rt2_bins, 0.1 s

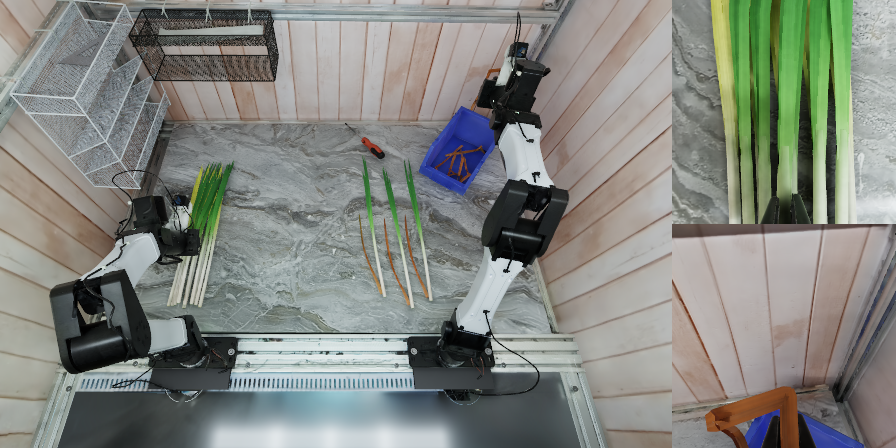R 607 -439 286, 93 -15 -33, -16 -99 -1, 4. L 277 355 42, 44 -3 -90, -3 -100 1, 8. Camera -140 -26 895, 48 -1 -88, 0 -100 1

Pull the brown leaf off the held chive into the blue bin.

0 128 127 128 128 128 128 246 128 128 128 128 128 128 241
